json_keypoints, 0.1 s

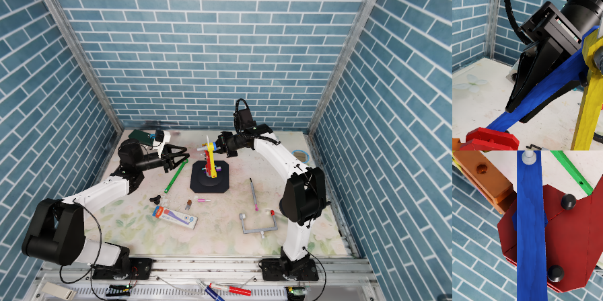R 385 -17 242, 17 78 -60, -81 -24 -54, 14. L 341 87 274, 37 -93 -5, -91 -37 19, 38. Camera -151 -63 861, 65 -1 -76, 0 -100 1
{"right": {"points": [364.2, -110.9, 314.1, 398.0, -13.0, 251.1, 371.0, -21.1, 233.0]}, "left": {"points": [296.6, 198.7, 279.9, 314.6, 76.6, 279.8, 367.0, 98.0, 268.6]}}

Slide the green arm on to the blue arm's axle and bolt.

{"right": {"points": [364.1, -111.0, 314.0, 392.4, -14.7, 247.4, 376.3, -19.6, 236.6]}, "left": {"points": [323.0, 192.0, 277.6, 352.9, 73.0, 263.7, 400.5, 101.4, 245.4]}}
